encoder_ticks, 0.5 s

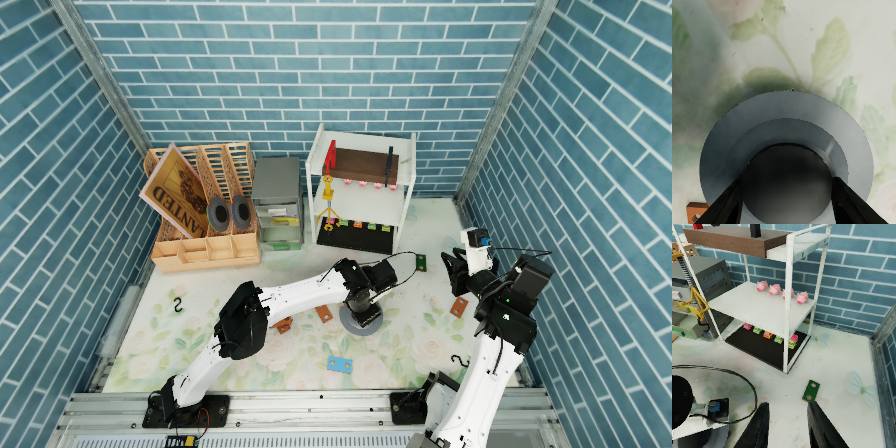R joints -37 46 54 -38 -51 -27, 260 -334 309, 90 30 -32, 33 -94 3, 29. L joints -63 135 120 -63 -3 -6, 236 -144 59, 14 -15 -98, -84 -54 -4, 62. Camera -128 -60 894, 64 -1 -77, -1 -100 1
1630,2567,2660,1611,1466,1744,29,1331,3589,3411,1329,2010,1982,62

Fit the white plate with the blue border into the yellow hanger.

1807,2405,2297,2157,1426,1678,30,1445,3329,3179,1342,2106,2594,56
